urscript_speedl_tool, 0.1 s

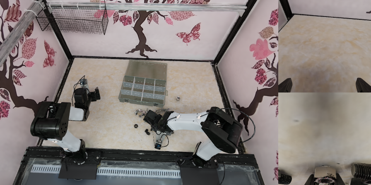R 141 879 333, 12 94 32, -95 2 30, 26. L -307 804 556, -8 39 92, 100 -1 9, 88. Camera 897, 0 83 55, 100 0 0

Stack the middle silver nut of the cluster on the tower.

speedl(in_tool([-0.048, -0.002, -0.100, -0.17, 0.04, 0.76]), a=5) # right
rq_move(194) # right
speedl(in_tool([0.000, 0.000, 0.000, 0.00, 0.00, 0.00]), a=5) # left
rq_move(0) # left
